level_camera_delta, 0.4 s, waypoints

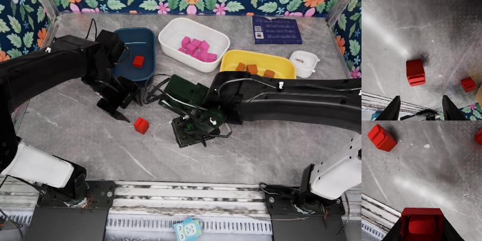R 16 583 268, -23 96 15, 92 17 36, 47. L -140 603 359, 34 94 -4, 56 -17 81, 57. Camera 693, 0 88 48, 100 0 0

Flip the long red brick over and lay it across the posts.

R509464535448517520488 L530470496549531480501
